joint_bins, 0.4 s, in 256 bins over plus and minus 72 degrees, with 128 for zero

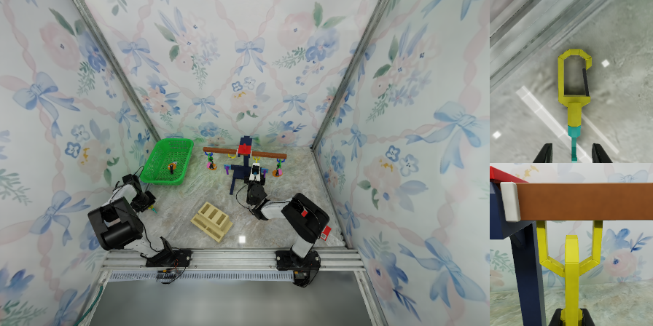R joints 45 97 38 72 51 -10, 381 -111 243, 99 -12 12, -12 -99 0, 13. L joints 33 90 55 -44 -4 -18, 246 476 59, 12 15 -98, 78 -63 0, 31. Camera -121 -56 898, 63 0 -78, 0 -100 0

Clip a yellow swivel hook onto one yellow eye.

126 130 130 127 126 129 0 128 128 128 128 128 128 90
